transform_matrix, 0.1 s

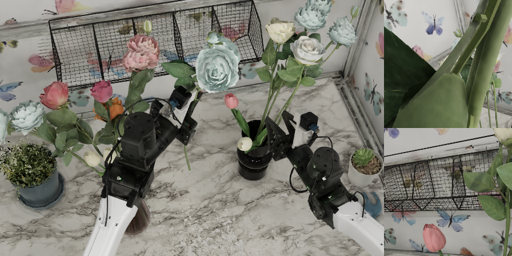R 379 -197 350, 96 25 12, 27 -95 -17, 47. L 351 10 521, 64 -77 4, -74 -63 -23, 5. Camera -377 176 1460, 57 -12 -81, -21 -98 0
right matrix: -0.076 0.270 0.960 0.379 -0.197 -0.948 0.251 -0.197 0.977 -0.170 0.125 0.350; gripper: 0.047
left matrix: -0.199 -0.741 0.641 0.351 -0.119 -0.632 -0.766 0.010 0.973 -0.229 0.038 0.521; gripper: 0.005

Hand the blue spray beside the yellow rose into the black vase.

right matrix: -0.065 0.408 0.911 0.360 -0.151 -0.906 0.395 -0.159 0.986 -0.112 0.121 0.375; gripper: 0.042
left matrix: -0.192 -0.742 0.642 0.357 -0.126 -0.630 -0.766 0.009 0.973 -0.228 0.028 0.514; gripper: 0.002
